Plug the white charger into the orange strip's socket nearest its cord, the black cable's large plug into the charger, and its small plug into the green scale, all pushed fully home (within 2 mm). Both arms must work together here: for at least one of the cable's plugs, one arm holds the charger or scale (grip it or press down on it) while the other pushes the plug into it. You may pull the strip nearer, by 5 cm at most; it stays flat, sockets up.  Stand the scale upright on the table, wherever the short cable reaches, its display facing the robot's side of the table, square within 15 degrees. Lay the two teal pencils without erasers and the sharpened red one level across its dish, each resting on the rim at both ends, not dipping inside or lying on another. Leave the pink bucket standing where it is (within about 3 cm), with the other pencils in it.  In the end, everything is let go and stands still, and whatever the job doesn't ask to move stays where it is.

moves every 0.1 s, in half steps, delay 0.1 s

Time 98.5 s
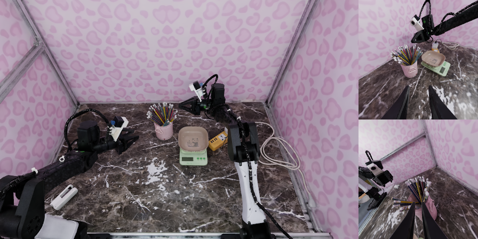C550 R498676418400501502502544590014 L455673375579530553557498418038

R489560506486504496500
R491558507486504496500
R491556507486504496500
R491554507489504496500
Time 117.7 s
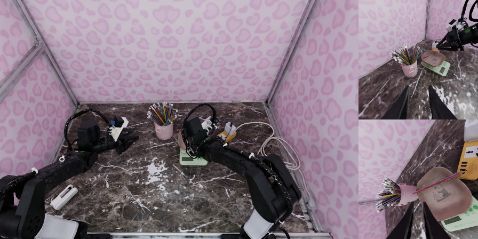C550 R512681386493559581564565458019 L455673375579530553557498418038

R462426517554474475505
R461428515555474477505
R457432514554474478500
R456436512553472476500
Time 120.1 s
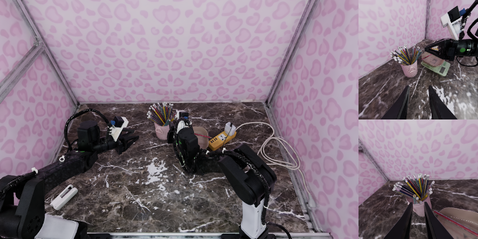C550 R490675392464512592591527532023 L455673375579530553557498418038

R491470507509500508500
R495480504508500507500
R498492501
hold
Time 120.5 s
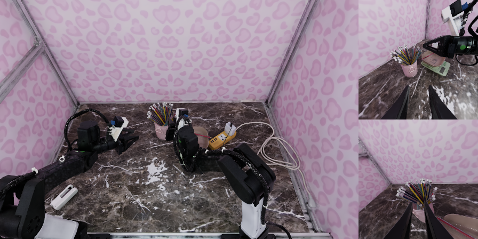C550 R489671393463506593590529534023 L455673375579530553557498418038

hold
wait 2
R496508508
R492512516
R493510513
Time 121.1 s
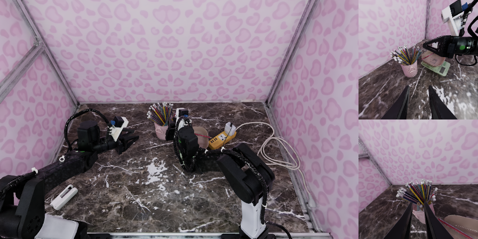C550 R488672394463506593590529534023 L455673375579530553557498418038

R491510515
R493504513
R491504515
R493506513
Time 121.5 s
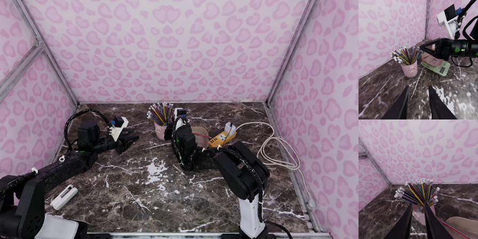C550 R486673396463506593590529534023 L455673375579530553557498418038

R493506513
R491506515
R494502512
R496500508
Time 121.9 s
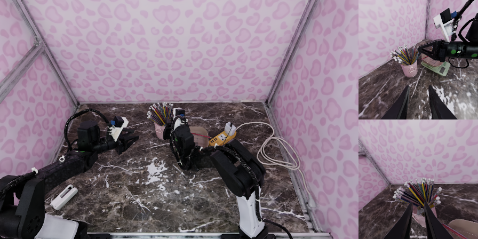C550 R485675397463506593590529534023 L455673375579530553557498418038

R501496504
R501496504
R500496503
R500496503
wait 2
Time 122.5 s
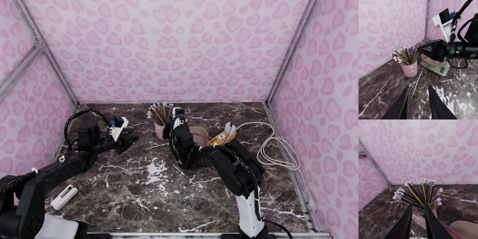C550 R485675398463506593590529534023 L455673375579530553557498418038

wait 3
R500502500498500501495
R500502500498500501495
R500502500498500501492
R500502500497500500492
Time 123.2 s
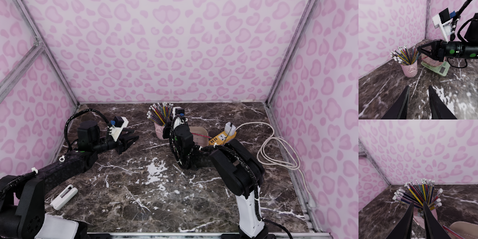C550 R485675398463506593589529534017 L455673375579530553557498418038

R500502500497500500493
R500502500499500498495
R502504499499500498495
R502504499499500498495
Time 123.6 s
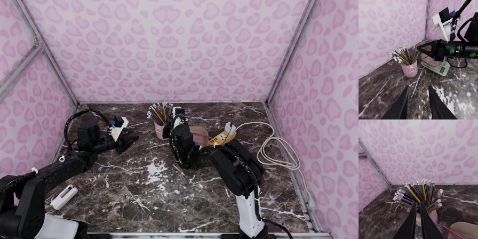C550 R485674398463505593589530534007 L455673375579530553557498418038

R502504499499500498495
R502504499
R502504499
R502504499
R502504499499500498506
R502504499
R502504499
R502504499
R502504499
R502504499
R502504499
R502504499
R502504499
R500504500
R499504498
hold
R499504498
R503496500
R504488502
R506480501
R508472501
R509466498
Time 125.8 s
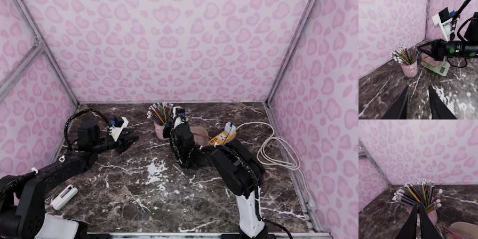C550 R485674398463506593589530534005 L455673375579530553557498418038

R509460498
R509454498
R509448498505500503500
R516430495507500505500
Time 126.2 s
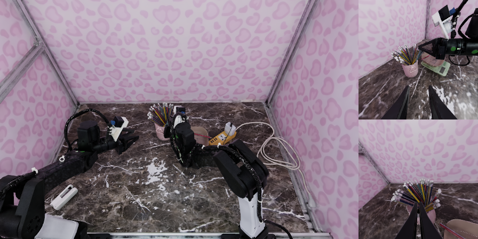C550 R486674398463510592590529533005 L455673375579530553557498418038

R524410491509500505500
R532382485511500507500
R536366481511500507500
R539364479509500505500
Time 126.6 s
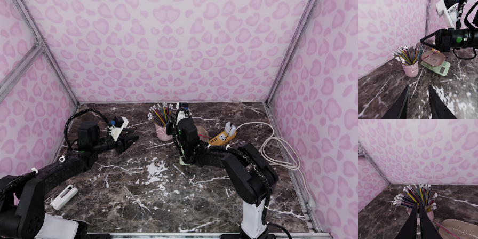C550 R490666397463511592590529532005 L455673375579530553557498418038

R538368480508500504500
R536370481508498504500
R535366483508498504500
R535366480508498504500
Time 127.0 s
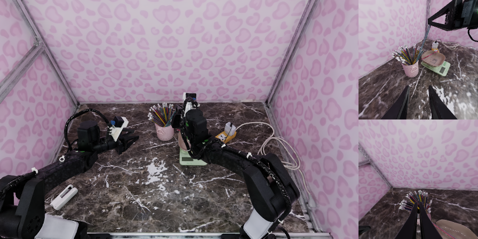C550 R497648394464510593590529532005 L455673375579530553557498418038

R535364477507498502500
R524398481507498502500
R513432487507498502500
R501462492506498501500
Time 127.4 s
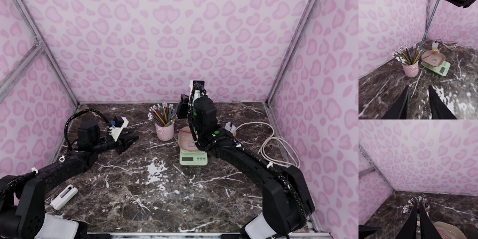C550 R502635392464509593590530532005 L455673375579530553557498418038

R499472496
R499464498508498504500
R499456498511498504500
R499456498512498506500
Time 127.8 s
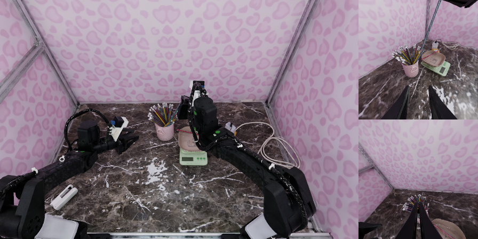C550 R502636391463512592590529532005 L455673375579530553557498418038

R500462497511500504500
R502472499508500504500
R503476498507500505500
R503478498507500505500
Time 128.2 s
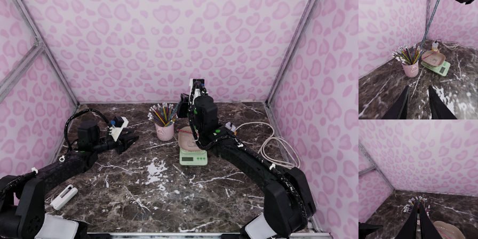C550 R501634391463509592590529533005 L455673375579530553557498418038

R502482499
R502492499
hold
R500504500
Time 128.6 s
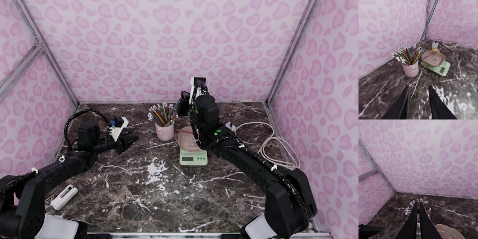C550 R502630391463506593589530534005 L455673375579530553557498418038

R500506500
R500506500
R500506500
R500506500
R500506500
R500506500
R500506500
R500506500
R521508501491506505500
R542512502486514511500
R560514501478518517500
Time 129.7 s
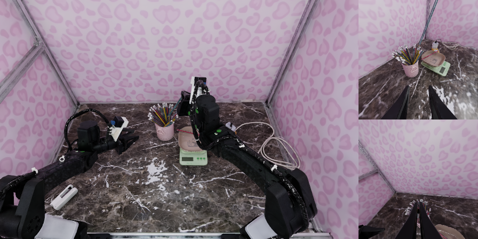C550 R503630391463506593589531533005 L455673375579530553557498418038

R567516498475520520500
R574526497467522523500
R578536499461526525500
R575544502458528528500
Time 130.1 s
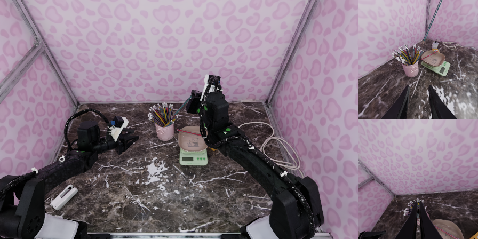C550 R514630392472511595588543521005 L455673375579530553557498418038

R568546502457528529500
R556552506457528529500
R549560507457528529500
R543566506457528529500
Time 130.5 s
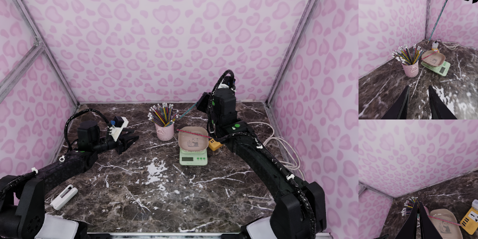C550 R525634393483526595580559499005 L455673375579530553557498418038

R542576505455528530500
R539586505452530530500
R538592503452530530500
R534594498454528532500
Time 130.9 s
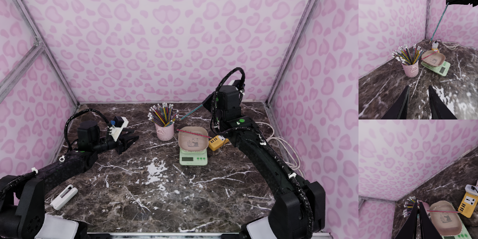C550 R531639394489538592570569480005 L455673375579530553557498418038

R533596494454528532500
R529598492454528532500
R527596492454528532500
R524596489455528530500
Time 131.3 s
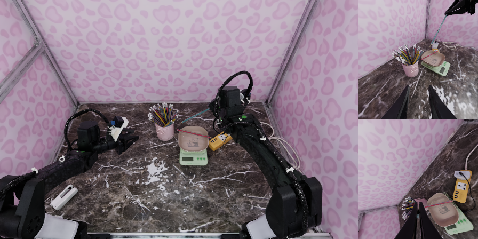C550 R537650394494553585554573458005 L455673375579530553557498418038

R523594484455528530500
R521594481455528530500
R517592479454528532500
R511592478454528532500
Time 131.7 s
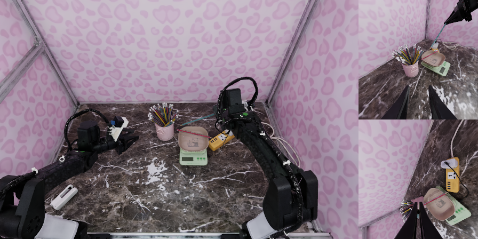C550 R542661392496568574533571437005 L455673375579530553557498418038

R505590478454528532500
R500590474454528532500
R497590474454528532500
R492590473454530532500
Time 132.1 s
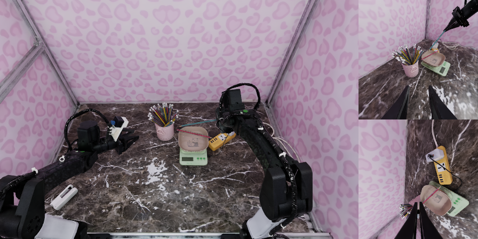C550 R544670391493577563515563424005 L455673375579530553557498418038

R488588472454530532500
R482586471452530530500
R478584469452528530500
R474582467451528531500
